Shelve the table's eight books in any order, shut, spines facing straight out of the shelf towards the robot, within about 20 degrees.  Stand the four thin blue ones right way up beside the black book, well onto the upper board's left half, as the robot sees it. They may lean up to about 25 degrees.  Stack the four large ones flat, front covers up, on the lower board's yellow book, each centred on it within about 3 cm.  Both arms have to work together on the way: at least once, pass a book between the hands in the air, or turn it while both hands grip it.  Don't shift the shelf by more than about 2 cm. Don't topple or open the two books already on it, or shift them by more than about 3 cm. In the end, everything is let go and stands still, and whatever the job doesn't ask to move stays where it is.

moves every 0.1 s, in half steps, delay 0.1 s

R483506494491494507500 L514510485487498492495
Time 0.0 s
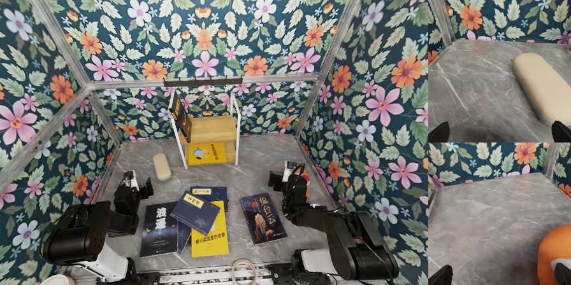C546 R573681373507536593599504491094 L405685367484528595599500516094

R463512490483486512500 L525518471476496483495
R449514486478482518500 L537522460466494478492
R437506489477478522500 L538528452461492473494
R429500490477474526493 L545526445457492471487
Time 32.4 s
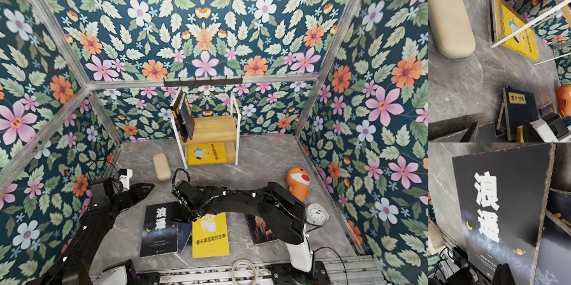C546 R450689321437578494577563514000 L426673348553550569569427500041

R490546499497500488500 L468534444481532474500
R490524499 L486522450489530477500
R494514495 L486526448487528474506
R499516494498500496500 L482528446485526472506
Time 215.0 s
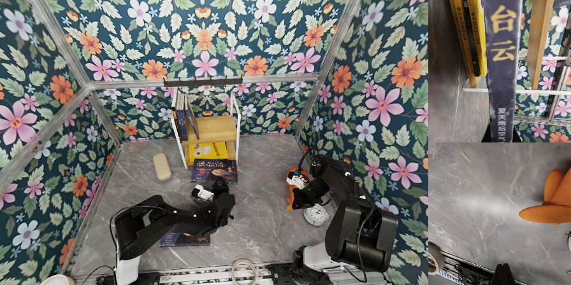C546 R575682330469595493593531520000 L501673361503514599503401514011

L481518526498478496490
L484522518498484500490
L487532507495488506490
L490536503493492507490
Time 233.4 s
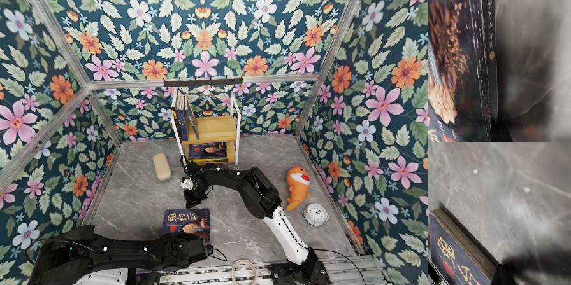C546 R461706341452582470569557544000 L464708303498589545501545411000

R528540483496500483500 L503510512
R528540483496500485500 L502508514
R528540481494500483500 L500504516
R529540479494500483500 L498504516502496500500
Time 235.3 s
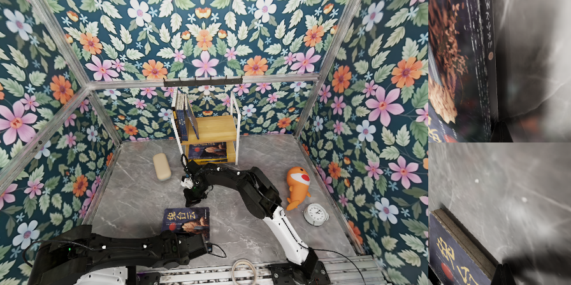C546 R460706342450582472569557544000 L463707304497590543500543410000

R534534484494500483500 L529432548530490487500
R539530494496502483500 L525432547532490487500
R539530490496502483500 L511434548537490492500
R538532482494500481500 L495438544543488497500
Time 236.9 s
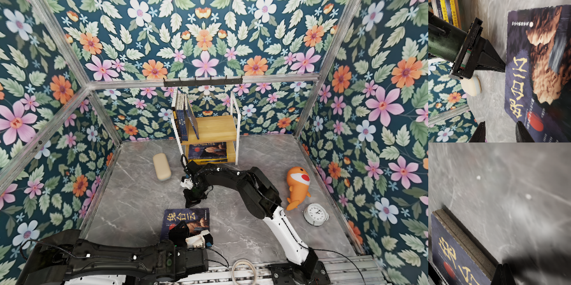C546 R460706342450581470569558544000 L464685315498552586502586448031

R534542464488496481500 L510486521520500498508
R534542464488496481500 L502490516514498500508
R534542464488496481500 L496494514512498503505
R532542463488496481500 L491500511509498505500
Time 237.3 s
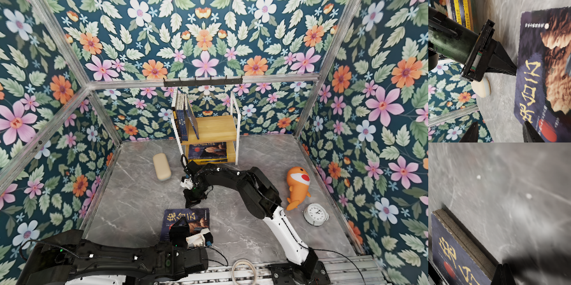C546 R460706341450581470569558544000 L464684318498544590501590456041

R532542465490496481500 L495498507508498503500
R532542467490496481500 L501496506506498501500
R532542469492496481500 L506494505504500496500
R532542469492496481500 L506496505
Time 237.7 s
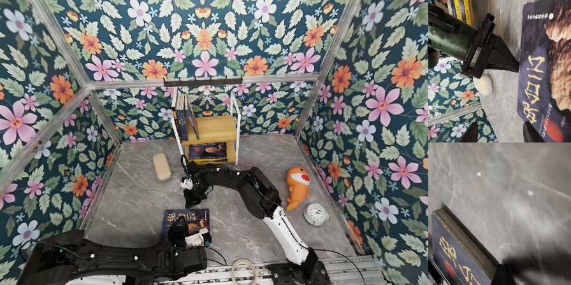C546 R460706341450581469569559543000 L463685319497542590498590457042

R532542469492496481500 L506496503
R532542469492496481500 L504494502
R532542469492498481500 L504494502
R532542469492496481500 L504496502
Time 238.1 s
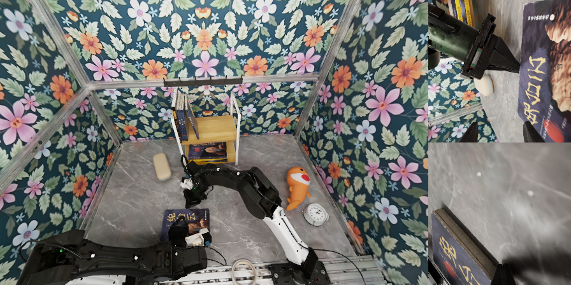C546 R460706341450581469568559543000 L463685319497542591498591458042

R532542469492496481500 L502498500
R532542469492498481500
R532542469492498479500
R534542470492498479500
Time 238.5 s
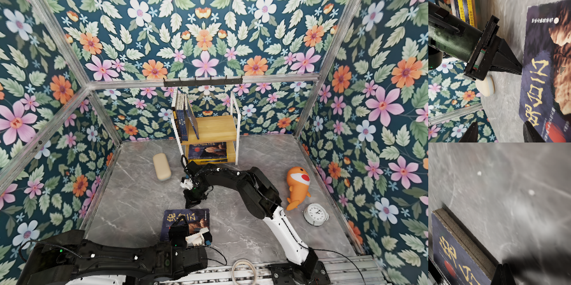C546 R460706341450581469568559543000 L463684319498541591500591459042

R533542472492498479500
R533542472492498479500
R533542472492498479500 L498510486490500503495
R533542472492498479500 L495520471477500503495
R533540472492498479500 L492530461467498504492
R531542471492498479500 L497536453459498503495
R531542471492498479500 L500542444451498503488
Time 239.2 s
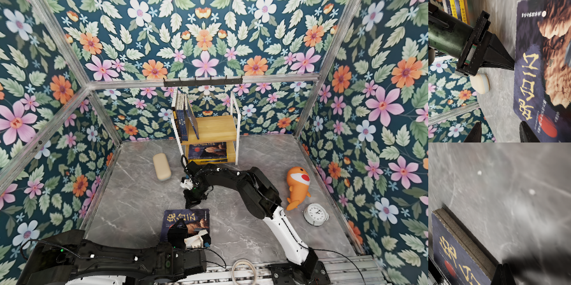C546 R460706341450581469568559543000 L462686316496547588499588453034

R533542472492498479500 L501548436443498502491
R533542472492498479500 L499550436440496499486
R531542471492498479500 L495550437438492499490
R533542472492498479500 L497550435437496501488
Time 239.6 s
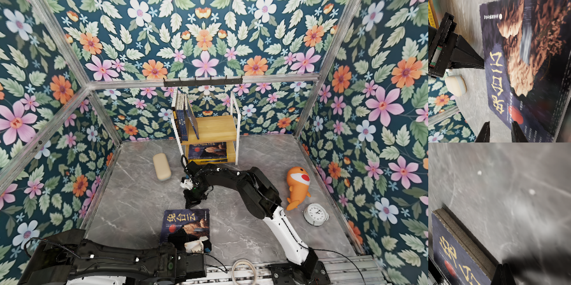C546 R460706341450581469568559543000 L462692309496564576499576436017

R533542472492498479500 L505546434439500501493
R531542471492498479500 L509552443448500496495
R533542472492498479500 L511558455457500493500
R533542472492498479500 L509560471468500494495
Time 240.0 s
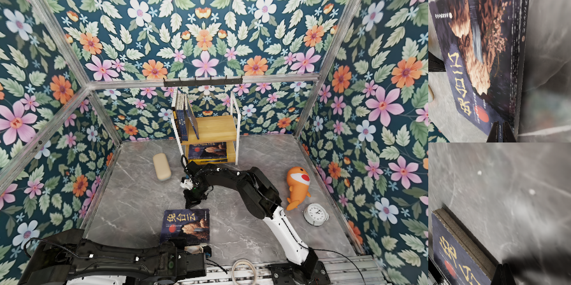C546 R460706341450581469568559543000 L462698302497580560501560420003

R533542472492498479500 L504562484478502500500
R531542471492498479500 L501554488482504502500
R531542471492498479500 L503544490486504500500
R533542472492498479500 L507530493488504501500
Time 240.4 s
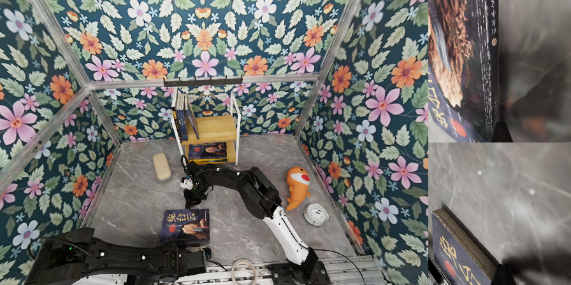C546 R460706341450581469568559543000 L462706301496584554502554416000

R533542472492498479500 L510522497490504501500
R544554467491498473500 L507512505494504501500
R555564462488498466500 L503510510496504504500
R558568454486498464500 L499498524507500505500
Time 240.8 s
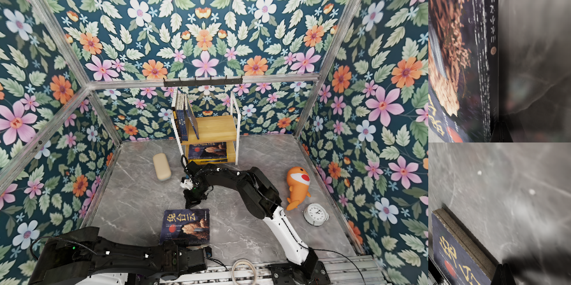C546 R460706341450581469568559543000 L462707303497584554502554416000

R558570448484496464500 L497488540518496504500
R558570446484496464500 L497486542520494502500
R555568442482494466500 L496476552528492501500
R553566438480494465500 L497468560534490500500
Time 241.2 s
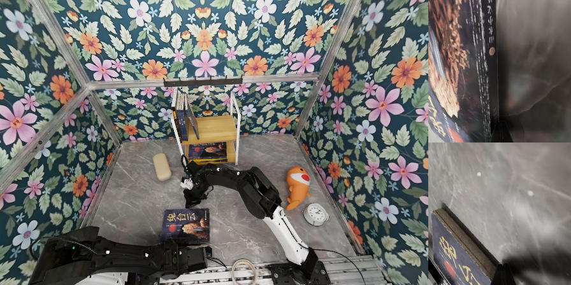C546 R460706341450581469568559543000 L463707303497584554501554416000

R552566435480492467500 L496462568540490501500
R552564431478492467500 L496460568542490501500
R552566429478492467500 L500454568542490499500
R552566429478492467500 L502450569542490499500
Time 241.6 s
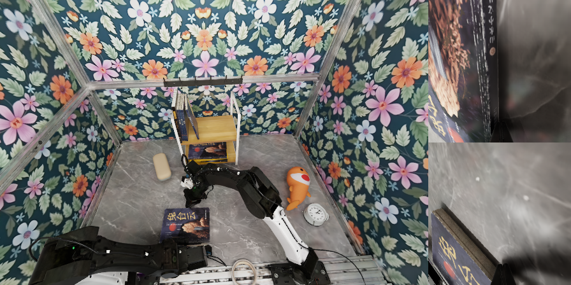C546 R460706342450581471569558544000 L462707304497584554501554416000

R552566429478492467500 L506444569543488497500
R553566427478492467500 L508440569545488497500
R553566425478492467500 L512434570545488495500
R553566425476492467500 L512434570545488495500
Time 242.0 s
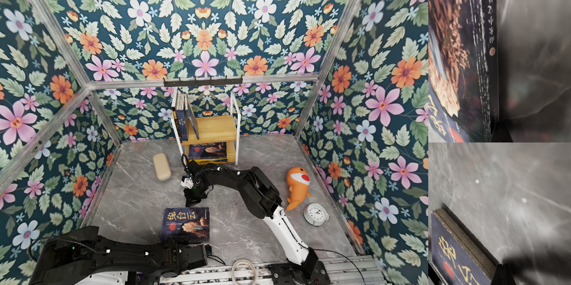C546 R460706343450581471569558544000 L462707305497584554501555416000

R553566425476492467500 L510434570543488495500
R553566425476492467500 L510432570543488493500
R553566425476492467500 L510432568543488493500
R553566423476492467500 L510432568543488493500
R553566423476492467500 L511434566543488493500
R553566423476492467500 L511434566543488493500
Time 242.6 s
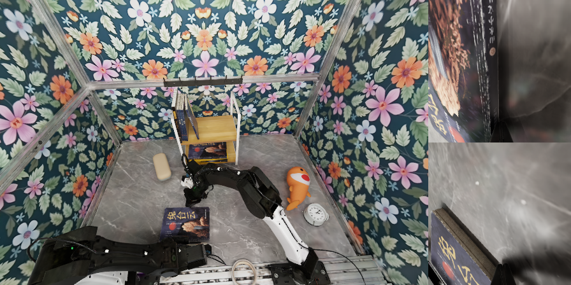C546 R460706343449581472569558544000 L462707305497584555500555416000

R553566423476492467500 L511434566543488493500
R553566423476492467500 L511436566543488493500
R553566423476492467500 L511436566543488495500
R553566423476492467500 L511436566543488495500
R553566423476492467500 L500430572547488497500
R553566423476492467500 L487424579552490502500
R553566423476492467500 L487408577552490504500
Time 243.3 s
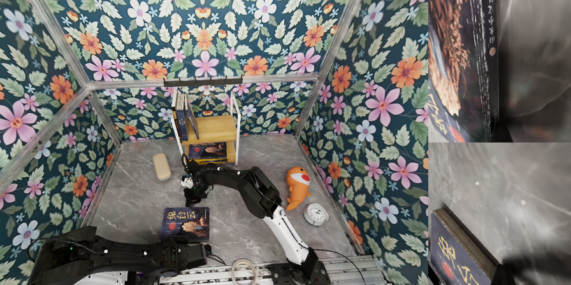C546 R460706343449581472569558544000 L462707305497584555500555416000

R553566420474492467500 L488396571550490506500
R551566421474492467500 L491390563552488504500
R551564423476492467500 L500384556556488500500
R548560433479494469500 L496394552561490499514
